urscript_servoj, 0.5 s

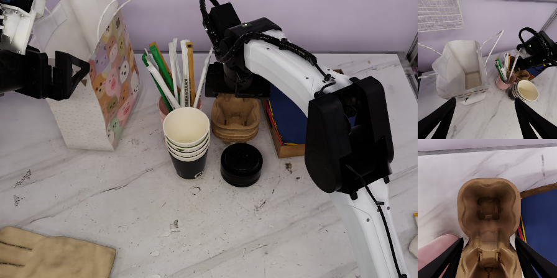R joints 27 137 126 -55 13 28, 511 -78 97, 45 -3 -89, -4 -100 1, 85. L joints -4 70 69 -31 17 7, 372 223 304, 78 -36 -50, -39 -92 6, 92. Camera -104 -30 722, 61 2 -79, 2 -100 -1
servoj([0.4676, 2.3946, 2.1913, -0.9632, 0.2280, 0.4811]) # right
rq_move(23) # right
servoj([-0.0742, 1.2286, 1.1987, -0.5347, 0.3016, 0.1236]) # left
rq_move(2) # left

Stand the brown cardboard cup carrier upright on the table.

servoj([0.4676, 2.3983, 2.1833, -0.9546, 0.2245, 0.4811]) # right
rq_move(25) # right
servoj([-0.0787, 1.0777, 0.8393, -0.2497, 0.5750, 0.2340]) # left
rq_move(1) # left
